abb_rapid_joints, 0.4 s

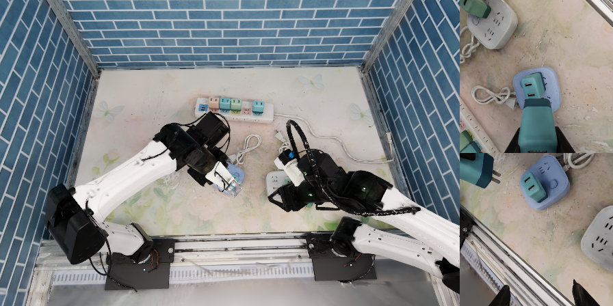R joints 52 47 43 -50 -10 27, 119 -106 161, 21 57 -79, 51 -76 -41, 54. L joints -47 80 70 -61 11 88, 184 60 168, 7 -36 -93, -67 67 -31, 26. Camera -131 50 901, 46 -3 -89, -3 -100 1
T_ROB_R: MoveAbsJ [52.0,46.5,43.1,-50.0,-10.3,27.4], vmax, fine, tool0;
T_ROB_R: g_MoveTo 54.4;
T_ROB_L: MoveAbsJ [-46.6,80.3,70.1,-60.8,11.5,87.6], vmax, fine, tool0;
T_ROB_L: g_MoveTo 25.8;

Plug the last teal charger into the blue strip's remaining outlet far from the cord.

T_ROB_R: MoveAbsJ [57.3,47.3,43.4,-58.6,5.6,50.8], vmax, fine, tool0;
T_ROB_R: g_MoveTo 53.3;
T_ROB_L: MoveAbsJ [-45.0,90.7,77.7,-67.6,5.7,82.7], vmax, fine, tool0;
T_ROB_L: g_MoveTo 0.0;
